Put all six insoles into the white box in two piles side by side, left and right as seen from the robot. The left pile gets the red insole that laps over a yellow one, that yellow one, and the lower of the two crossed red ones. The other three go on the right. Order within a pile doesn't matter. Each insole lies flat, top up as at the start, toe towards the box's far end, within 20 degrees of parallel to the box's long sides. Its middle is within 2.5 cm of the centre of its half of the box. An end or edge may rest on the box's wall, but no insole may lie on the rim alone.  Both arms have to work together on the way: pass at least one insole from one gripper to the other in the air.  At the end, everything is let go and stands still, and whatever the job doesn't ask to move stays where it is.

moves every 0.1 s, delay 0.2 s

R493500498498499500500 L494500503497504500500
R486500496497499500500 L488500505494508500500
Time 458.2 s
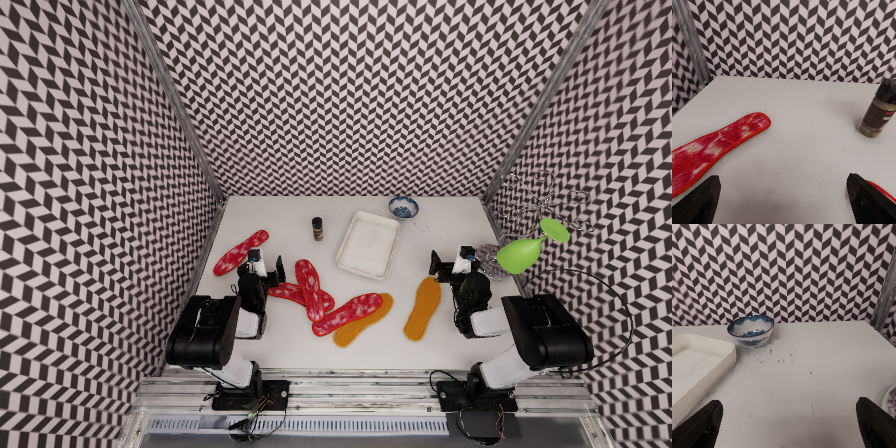C551 R591693377497513599600502503094 L443699374494521598600498506094

R468501491493498500500 L475498511488516501500
R453502487489498499500 L470495515484524503500
R441505483484498499500 L471500516479531504500
R439507483481500498500 L479509511474536504500
R439511483478502497500 L486519505471538504500
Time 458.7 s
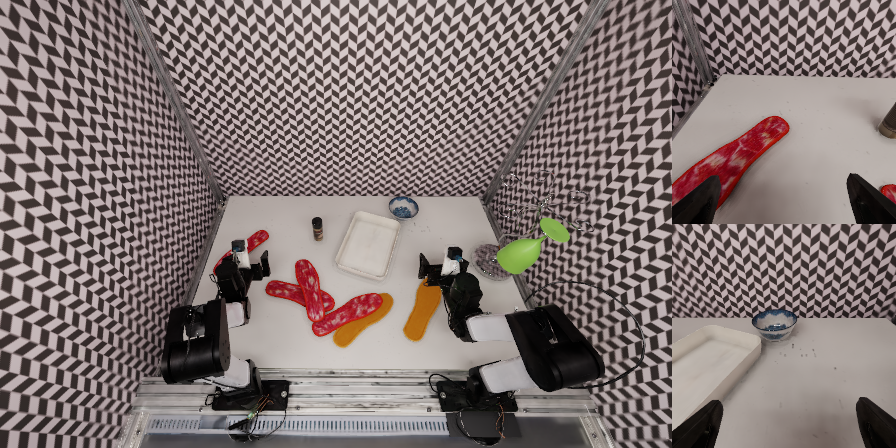C551 R573691373488519597599502512094 L427694381503530595600502496094

R441516481476503495500 L487526499470537503500
R442518479475504494500 L487526495471535504500
R443518478476504493500 L485523493472534505500
R443521477476503491500 L484530491474533506500
R443520476476503491500 L483538489476531506500
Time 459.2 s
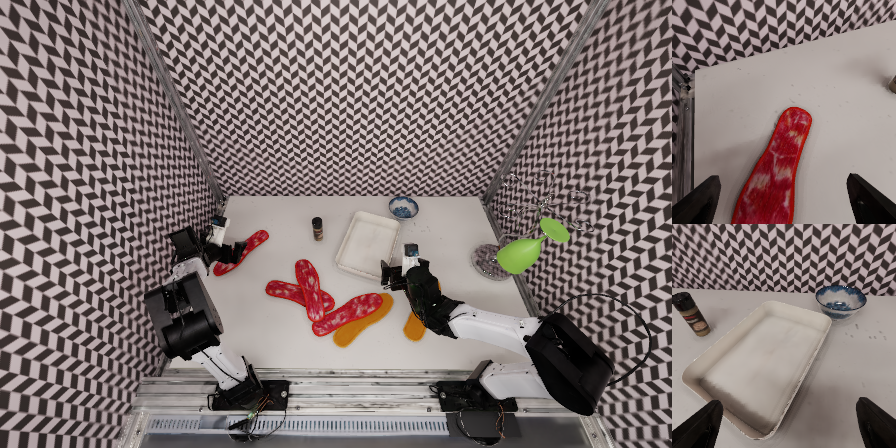C551 R541690366479540589598504521094 L411695391530558576591507459094

R442518476477502491500 L495545481481523502500
R441515475478502491500 L506543476486516499500
R442515474479501490500 L511527477491509498500
R442515473479500489500 L508513485495505498500
R443515473479500489500 L505508490496503498500
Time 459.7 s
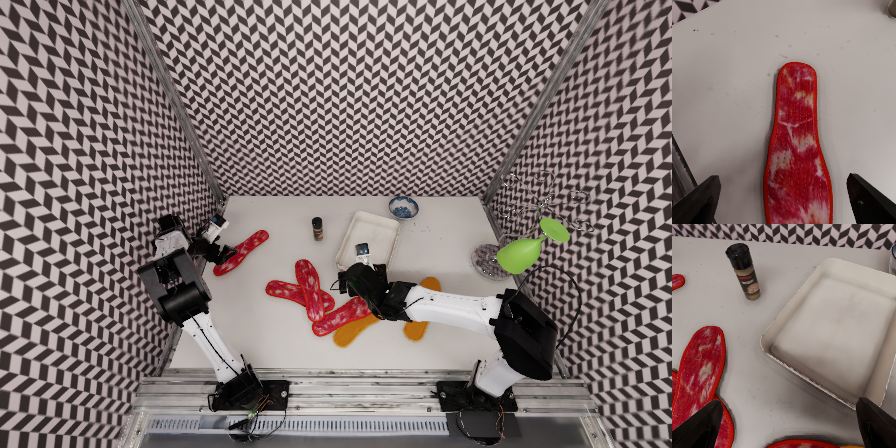C551 R509693358478563575597504525094 L406706390541572555577504437094

R442516472478499489500 L505508491496502497500
R453529474480498489500 L504508491496501497500
R465542477482498488500 L504507492496501497500
R489547483487500489500 L503507493497500497500
R501542490491501491500 L502506495498500497500
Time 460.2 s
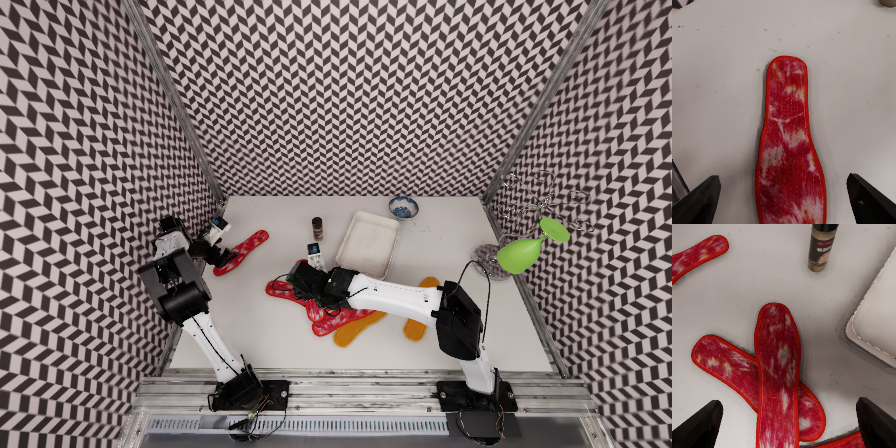C551 R481697351478578559596504529094 L406707389542573553576503435094

R507524493495501494500 L501504497
R505512496497501497500
R505510496498501497500 L502499500
R505510497498501496500 L502498501
R506510497499501496500 L502498501
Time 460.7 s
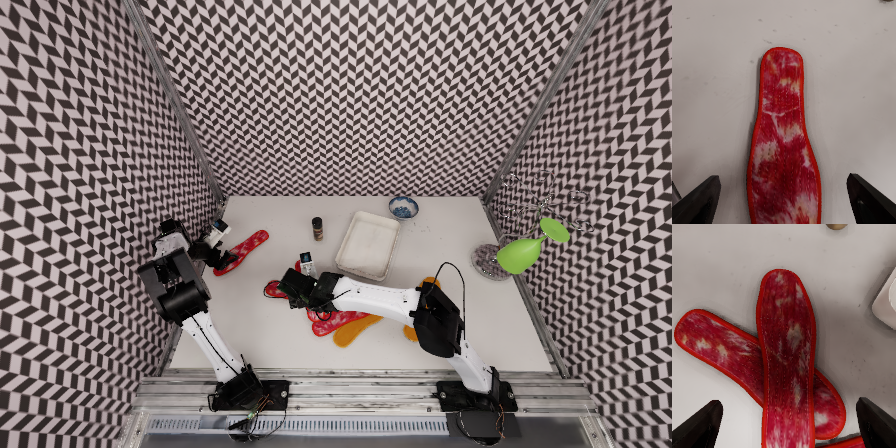C551 R480705349482582554596502529094 L406709387543574552576501435094

R505509497499501496500 L501497501
R505509498499501496500 L501497501
R504508498499500497500 L501498501
R503505498
hold
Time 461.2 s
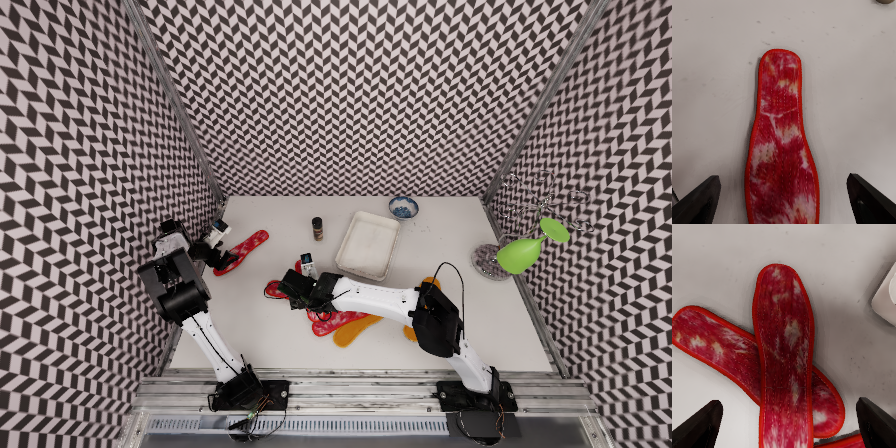C551 R481707349485583553596500528094 L407709387544573552576500435094

hold
R500498500
R500498500
R500498500
R499497501
R498496501
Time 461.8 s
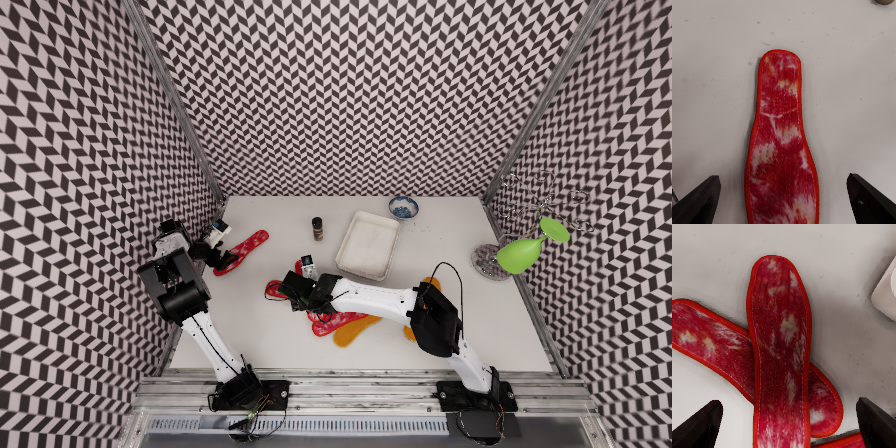C551 R482708348486584553596499528094 L407708387544573552576500435094

R498496501
R498496501
R498496501
R496500506 L500502502
R494504510 L501505504502500499500
R492515515 L501509505503499498500
R490526519 L501513507504499497500
R492530515 L501514507503499498500
R495527513 L500514507502500498500
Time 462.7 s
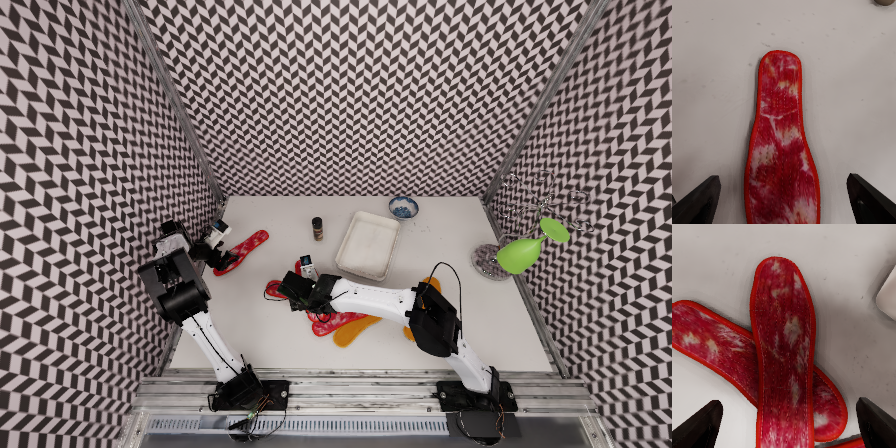C551 R480710349484583553596499529094 L407710388545572553576500435094

R496520508 L499512505
R497519506 L500510503
R500523504 L500507503
R501525503 L500506503
R502522503499499498495 L500506503
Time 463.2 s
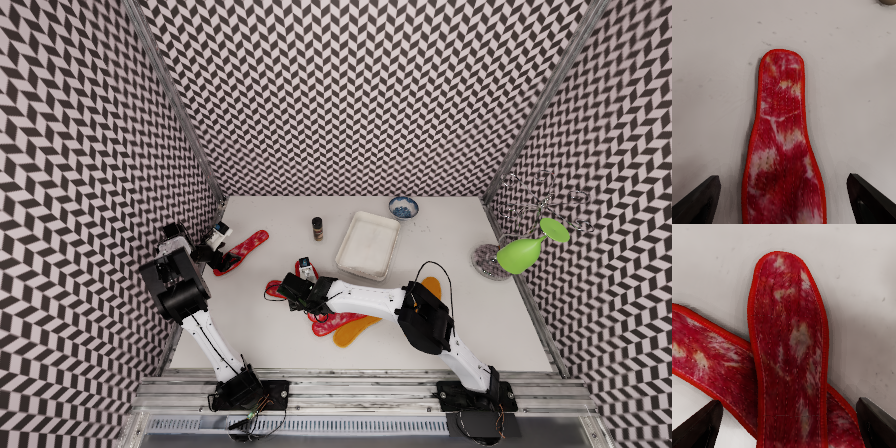C551 R479716352484582554596500529094 L407712389546570554576500435094

R501517503499499499495 L500506502
R501513503499499499494 L500505502
R502511503 L500503501
R502511503498500499493
R503511502498500498494
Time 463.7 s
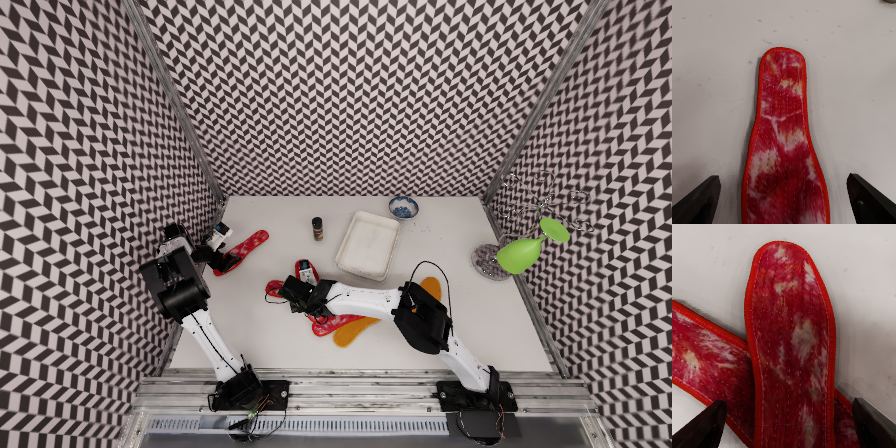C551 R478719352483582554596500530086 L407713389546570554576500435094

R503511502498500498460
R502508501498500499460
R500503500499500500475
R500502500499500500482
R500494500499500500482
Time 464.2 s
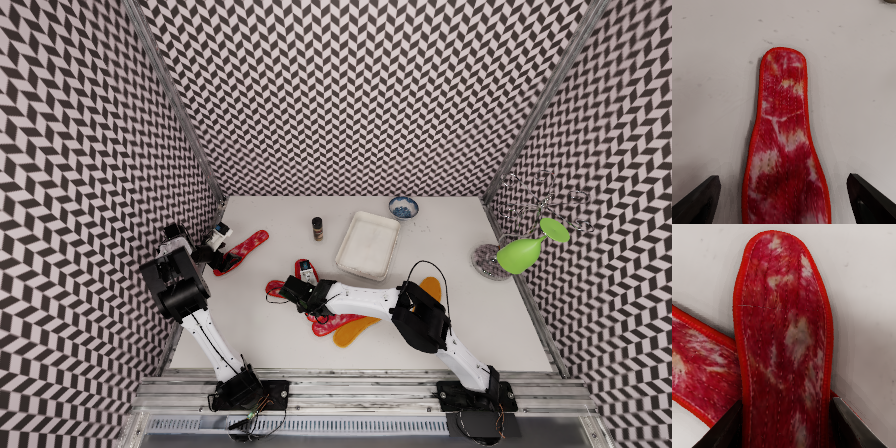C551 R479721353484583554596499529058 L407713389546570555576500435094

R500486500499500500482
R500467500
R500449500
R499445500
R501449499
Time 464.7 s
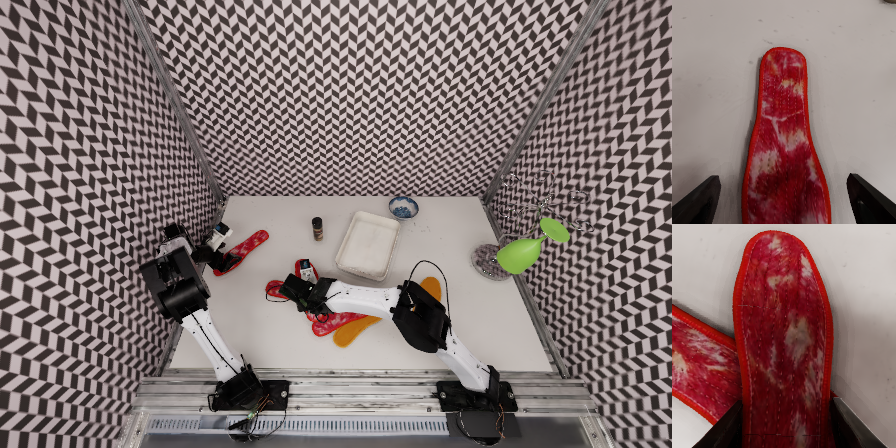C551 R479718353485584552596499530058 L407713389546570555576500435094

R505463497
R505470497
R504474498
R501473500502500503490
R499472500503500504490
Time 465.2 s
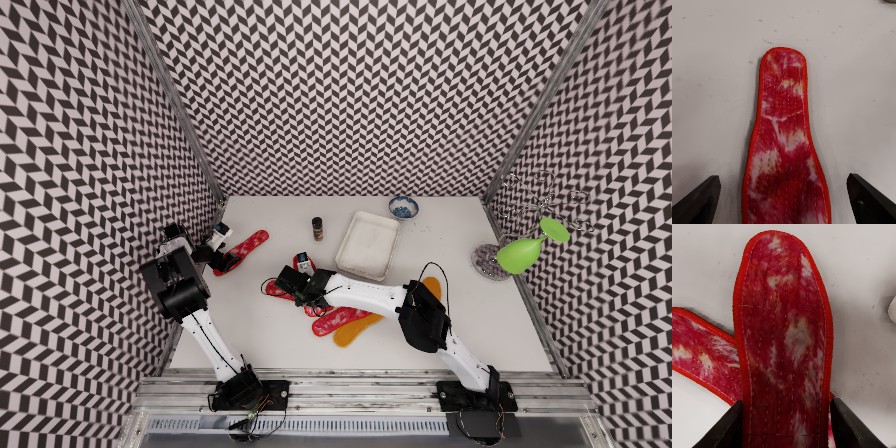C551 R479712352487585551595497530058 L407713389546570555576500435094

R498471500503500504490
R498473501503500504490
R499478503503501504490
R500488502502501502490
R501498501
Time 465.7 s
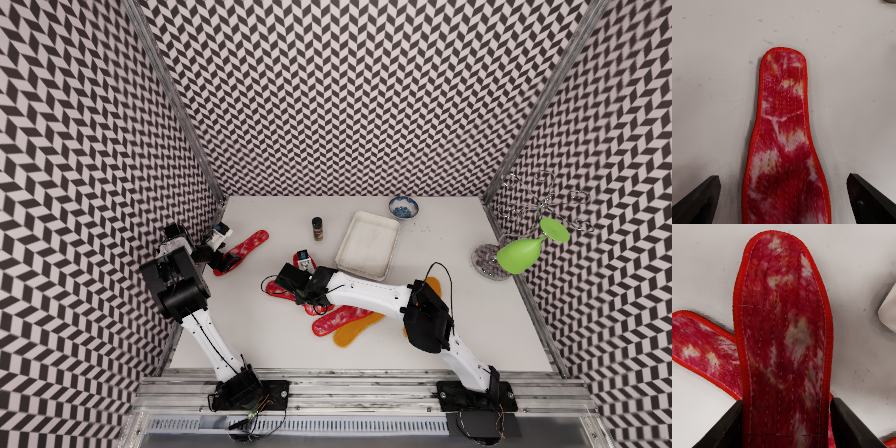C551 R479705353484584552595500530058 L407713389546570555576500435094

R501504501
R501505501
R500504501
R500505501
R500505501
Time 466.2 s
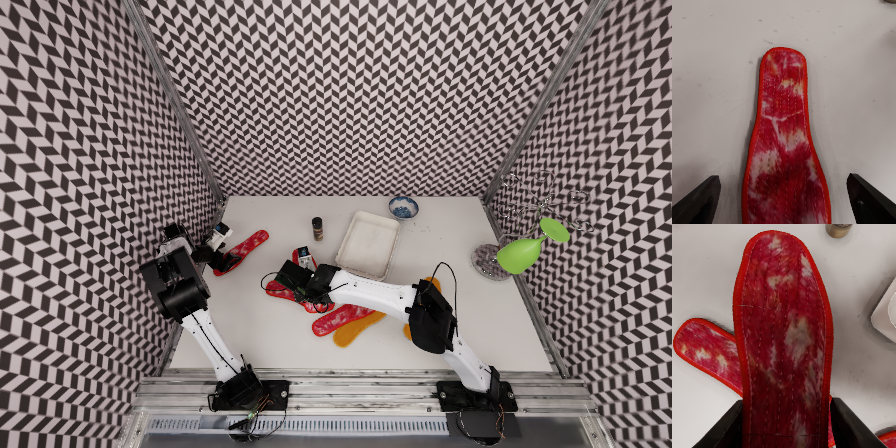C551 R479703353484583553596500529058 L407713389546570555576500435094

R500506501
R500506500
R500506500
R500506499
R500506499
R500506500
R500504500
hold
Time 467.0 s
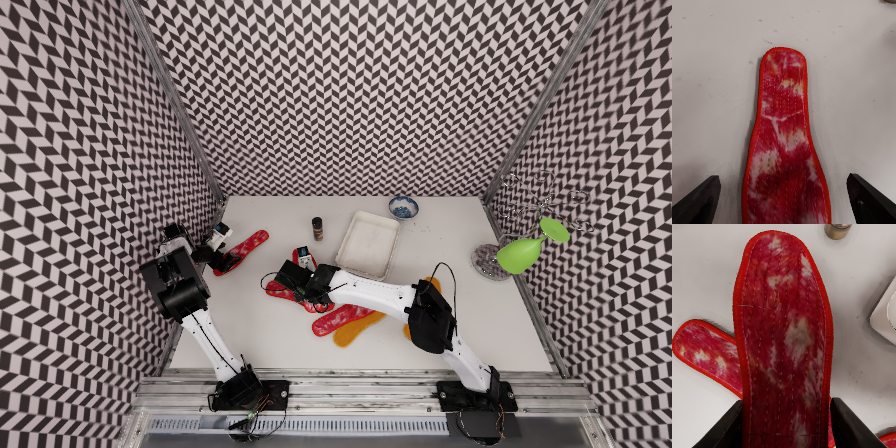C551 R479704353485583553596499529058 L407713389546570555576500435094

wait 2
R506493502500501500490 L500507500
R512487504500503500490 L500514500
R532476510500508500490 L500519500
R551465517501513501490 L501523500
R573465527502519502490 L500522500
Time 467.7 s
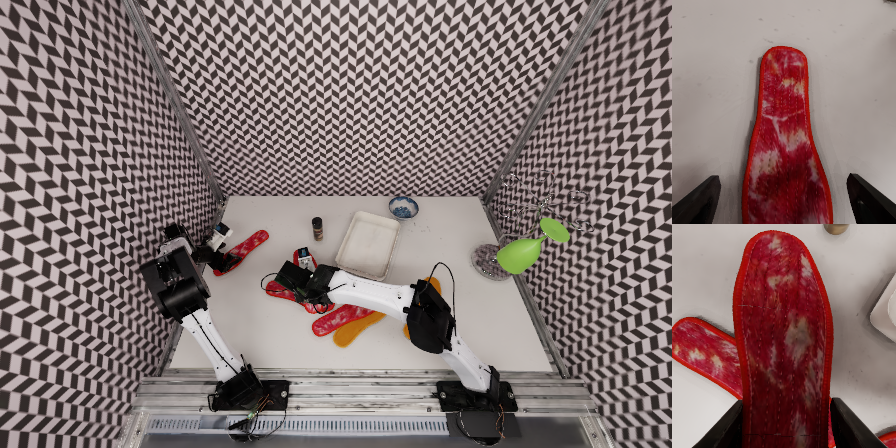C551 R481705353487584552596498528058 L407715389546570554576500435094

R585468533503523502490 L499520501
R584479539504525502490 L499518501
R577490542503525502490 L499517501
R567496547503525502490 L500515499
R561496551504524502490 L500514498
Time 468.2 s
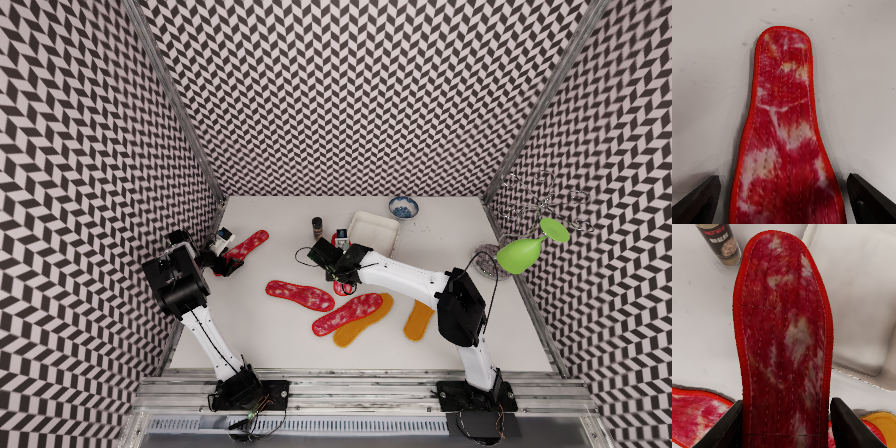C551 R512698368504584555600497498058 L407721390547569555576501435094

R552499552504523502490 L501514495498499500495
R544506552504521501490 L501513495497499500495
R529513539502515500490 L501513494496499500492
R520517524500510499490 L500513494496499500495
R509509510500505500490 L500513493496499500460
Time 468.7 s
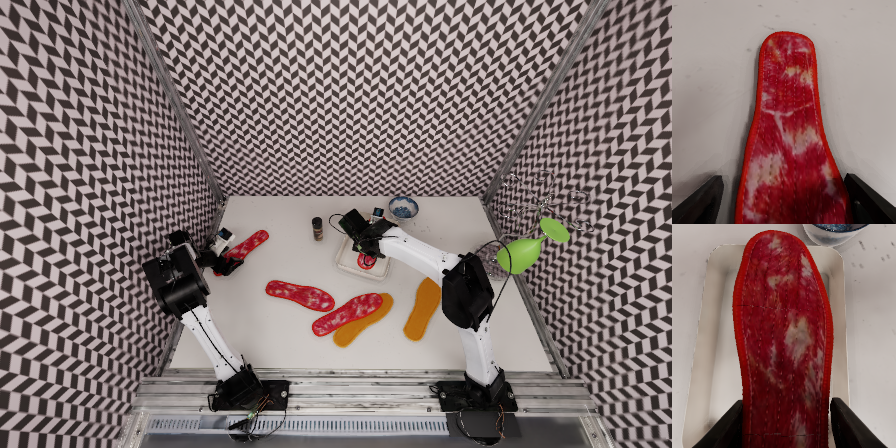C551 R534700390520582554594499466058 L407721391547567557576503435087

R501500503 L500513494496499501460
R499496501 L500512494496499501466
R499495501 L500512494496499501466
R499495501 L499503494495499501466
R499495501 L499494494495499501490
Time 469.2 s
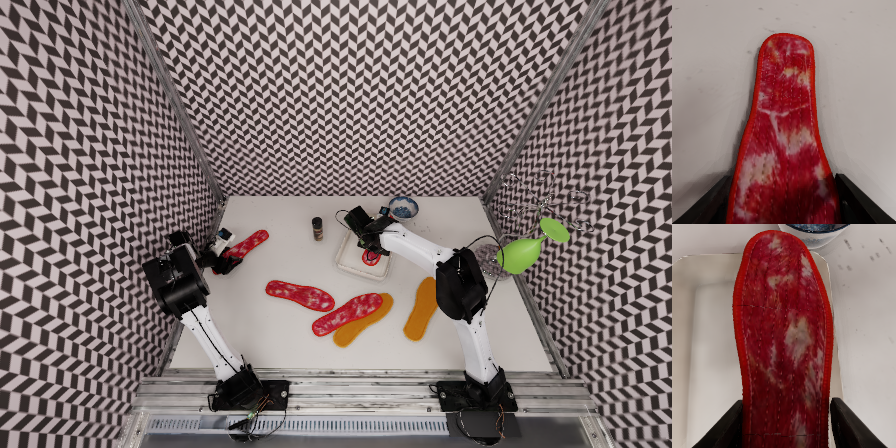C551 R537704392523582552593498462058 L407721391547566558576503435075

R498495501 L499471494495499501490
R499496501 L499449494495499501490
R499496501 L499442495497499502490
R499496501 L499437499
R499496500 L499448502504500503490
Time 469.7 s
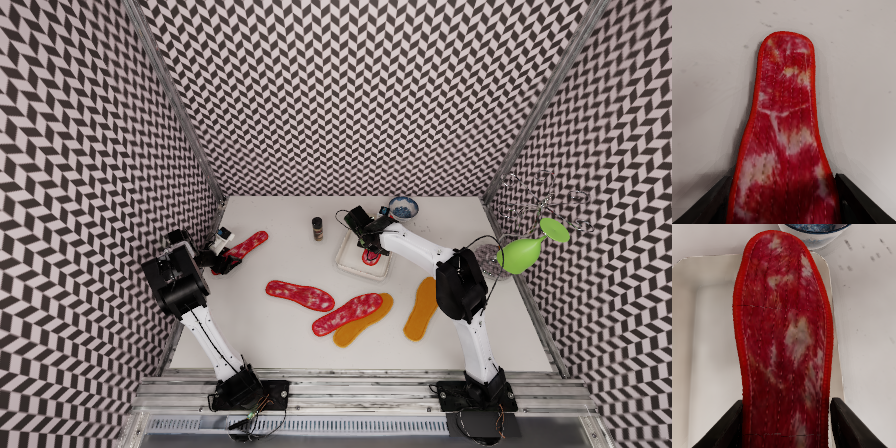C551 R537704393523582552593499462058 L407717389548570553577496436075

R499496500 L499461503504500502490
R499497500 L499472503504500502490
R499497500 L498474504505500503490
R499497500 L497473506506501503490
R499497500 L497473507506501503490
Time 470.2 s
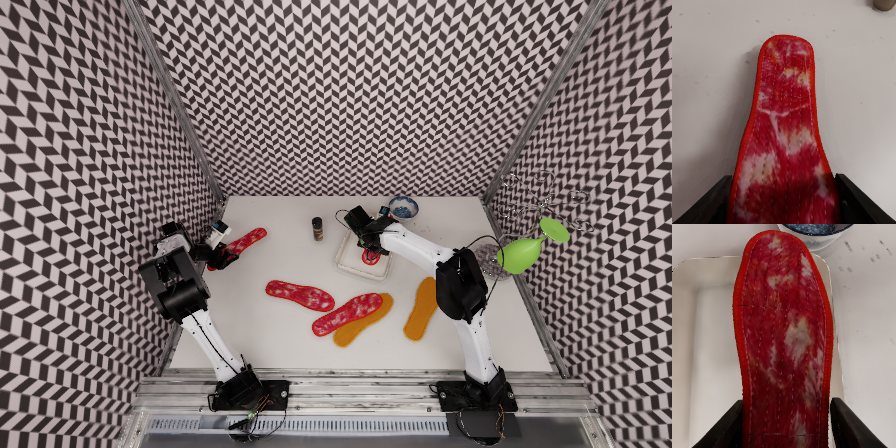C551 R537704393523582553593499462058 L408711388548571552577495436075

R500497500 L497474507506501503490
R500498499 L499479505506501503490
L500488502504500501490
L501498501
L502504500
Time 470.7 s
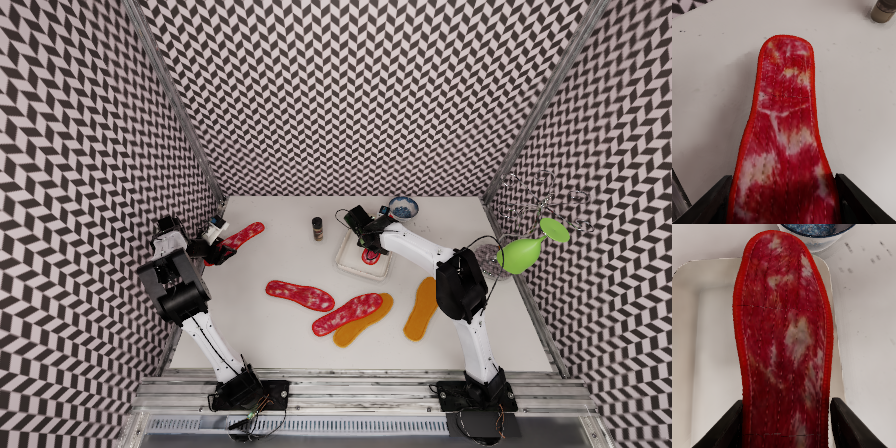C551 R537703393523582553593499462058 L407703389545570555577501436075

L502505500
L501505500
L501505500
L501505500
R501502499 L501505499
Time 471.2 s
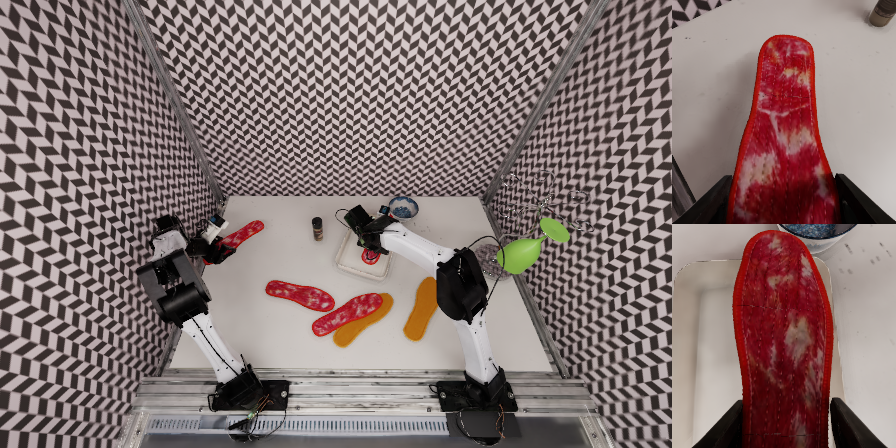C551 R537702393522582553593500462058 L407703389545570556577501436075

R501502499 L501505499
R501502499 L501504500
R501502499 L500503500
R501502499 L499503500
R500502499 L499503500
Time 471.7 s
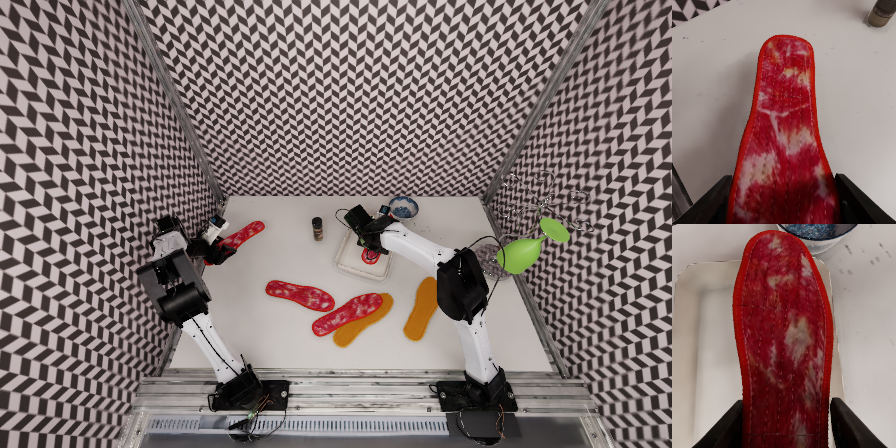C551 R537702393522582553593500462058 L407704389546569556577501436075

R500502499 L500502500
R501502499
R501502499
hold
hold
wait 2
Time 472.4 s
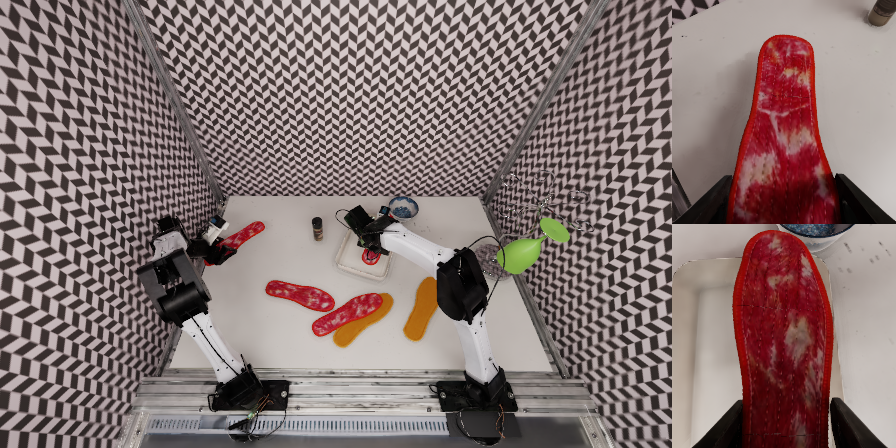C551 R537703393522582553593499462058 L407704389546569555577500436075

R500507498
R501514496500498500490
R501530496
R499541498
R496538502
R494532505502498502490
R493526507502498502490
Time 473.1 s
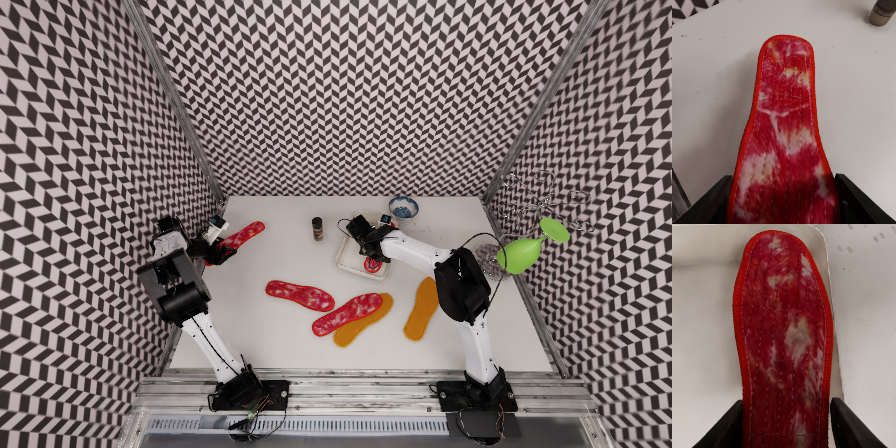C551 R539714389523582552593498463058 L407704389546569555577500436075

R494526505
R496524503
R497522502
R498521501497499498514
R499521499497499498510
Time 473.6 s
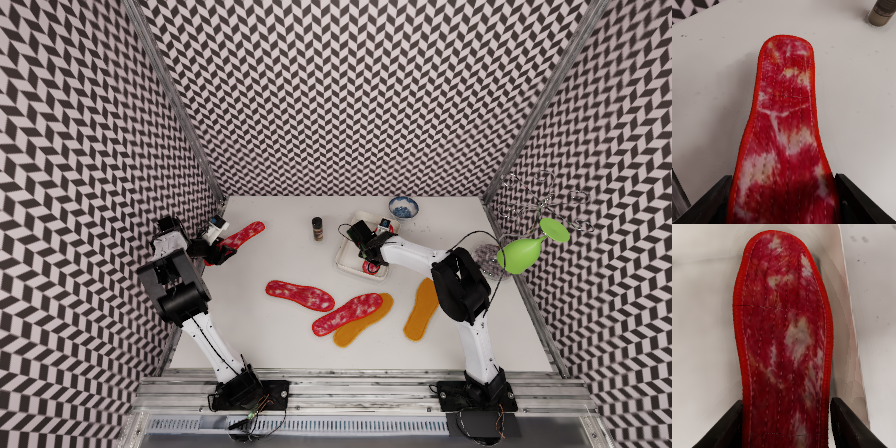C551 R538715391520581556593502463058 L407704389546569555577500436075

R499521499497499497508
R499521499497499497500
R500519498497499497500
R500511499
hold
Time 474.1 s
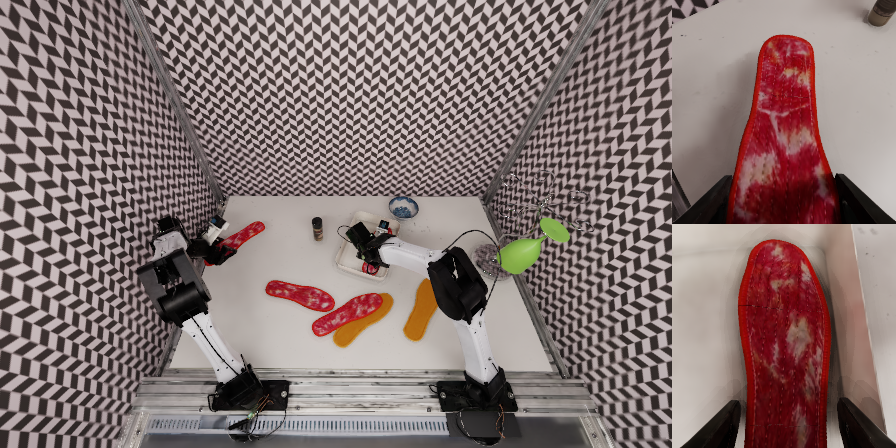C551 R537720391522581554593499464068 L407704389546569555577500436075

R500498501
R500492500
R500487500
R500472500
R500457501
R499432501 L505495498500502500490
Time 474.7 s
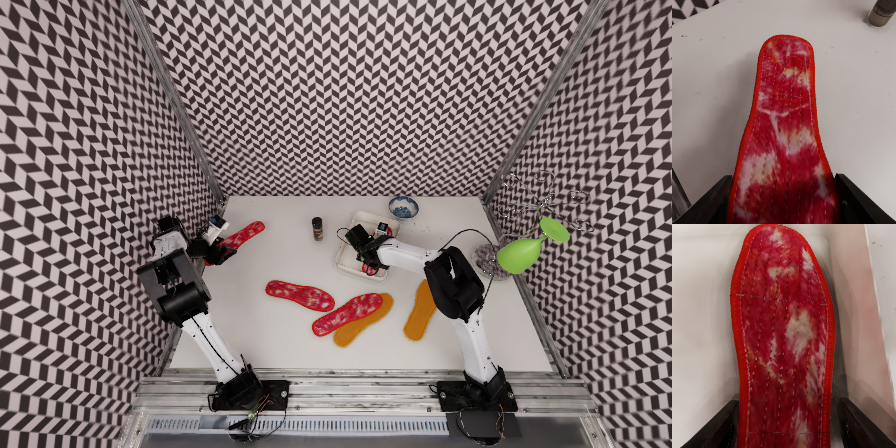C551 R538721390522582553593498464068 L407704389546569555577500436075

R500413499501498501500 L509490496500504500490
R500414487504484501500 L523476489500509500490
R501425474505470500500 L536463484501514501490
R500450463506458498506 L556458476502521501490
R490465467508451500506 L569455470504526501490
